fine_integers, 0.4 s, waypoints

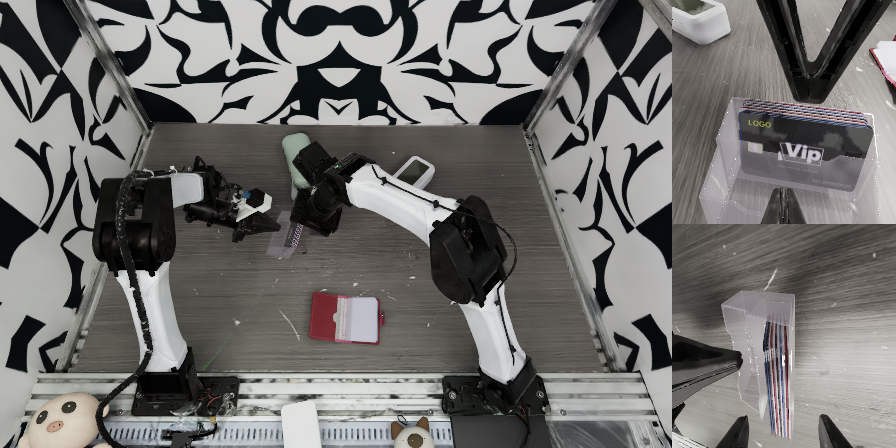R 346 83 93, 8 42 -91, -21 -88 -42, 41. L 366 156 52, -4 -90 -43, -100 4 0, 0. Camera -93 18 839, 51 -1 -86, 0 -100 1
34574,8346,9264,-26884,3065,-410,4101,36618,15586,5232,14908,-15535,9377,0

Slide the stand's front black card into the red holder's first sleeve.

34944,8779,8254,-26683,3081,-642,4004,36234,16447,2593,15488,-15993,8774,0
